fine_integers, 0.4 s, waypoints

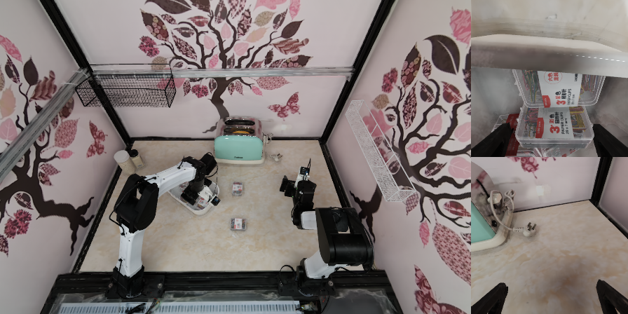R 391 -327 111, 93 -12 -35, -16 -98 -8, 93. L 355 122 53, 12 17 -98, -84 55 0, 81. Camera -129 -60 899, 64 0 -77, -1 -100 -1
39085,-32747,11109,25498,-2856,17720,9340,35495,12175,5258,-14023,25983,1401,8111

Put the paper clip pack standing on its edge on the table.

39086,-32746,11113,25497,-2854,17720,9340,35317,12314,4457,-13883,26002,1513,8194
